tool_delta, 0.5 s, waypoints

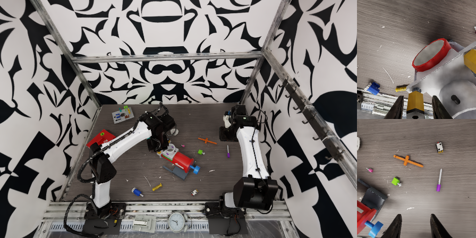R 226 705 435, -9 94 33, 100 10 0, 36. L -118 760 392, -2 100 0, 96 2 29, 36. Camera 921, -2 78 62, 100 2 0

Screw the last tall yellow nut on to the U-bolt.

R500500500500499500499 L501498497501500499487
